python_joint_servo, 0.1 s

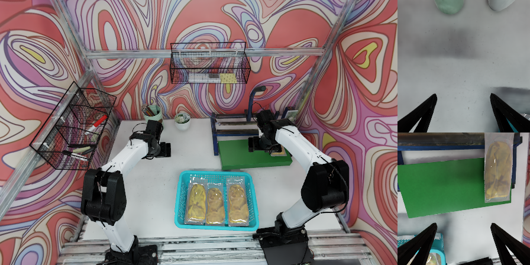R joints 5 89 75 -60 9 14, 335 -304 158, 29 -14 -95, -20 -98 8, 92. L joints -19 101 79 -43 -6 -13, 406 187 127, 42 -2 -91, -6 -100 0, 92. Camera -142 52 880, 65 -8 -75, -13 -99 -1
right.servo_j([0.087, 1.551, 1.315, -1.054, 0.153, 0.238])
right.gripper.move(0.092)
left.servo_j([-0.331, 1.770, 1.386, -0.755, -0.110, -0.230])
left.gripper.move(0.092)

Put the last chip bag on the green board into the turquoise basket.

right.servo_j([-0.030, 1.652, 1.380, -0.958, 0.047, 0.077])
